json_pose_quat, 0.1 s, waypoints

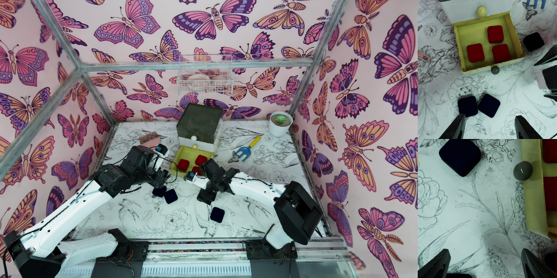R 221 -26 84, 16 46 -87, 94 -34 -1, 78. L 245 129 226, 51 -33 -79, -53 -85 1, 51. Camera -126 -66 895, 63 1 -78, -1 -100 -2
{"right": {"position": [0.221, -0.026, 0.084], "rotation": [0.151, -0.794, -0.553, -0.204], "gripper": 0.078}, "left": {"position": [0.245, 0.129, 0.226], "rotation": [0.093, 0.911, -0.260, 0.307], "gripper": 0.051}}

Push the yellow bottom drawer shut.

{"right": {"position": [0.188, -0.052, 0.084], "rotation": [0.159, -0.794, -0.540, -0.229], "gripper": 0.079}, "left": {"position": [0.252, 0.114, 0.180], "rotation": [0.084, 0.914, -0.213, 0.334]}}
